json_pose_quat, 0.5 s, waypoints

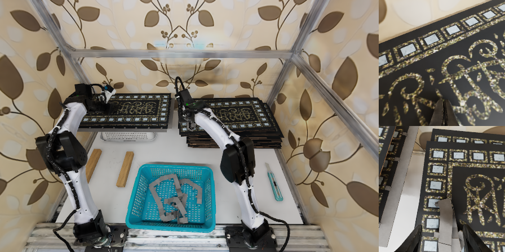R 513 -41 185, 61 9 -78, 13 -99 -1, 50. L 580 361 189, 64 -36 -68, -48 -88 1, 0. Camera -56 -58 798, 64 1 -77, 1 -100 -1
{"right": {"position": [0.513, -0.041, 0.185], "rotation": [0.026, -0.943, -0.061, -0.327], "gripper": 0.050}, "left": {"position": [0.580, 0.361, 0.189], "rotation": [0.106, 0.887, -0.226, 0.388], "gripper": 0.000}}

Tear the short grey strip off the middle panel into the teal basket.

{"right": {"position": [0.513, -0.046, 0.178], "rotation": [0.022, -0.946, -0.060, -0.317], "gripper": 0.051}, "left": {"position": [0.579, 0.372, 0.177], "rotation": [0.100, 0.895, -0.218, 0.376]}}
